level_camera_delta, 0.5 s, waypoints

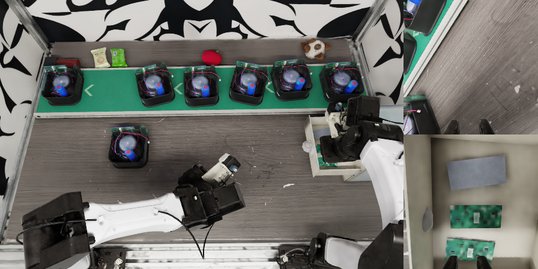R 332 772 289, 4 97 24, 100 -5 6, 14. L -26 784 245, -4 65 76, 61 62 -49, 16. Camera 881, -2 91 41, 100 2 0

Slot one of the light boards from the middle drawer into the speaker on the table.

R503504519510498499501 L551501470517531537501
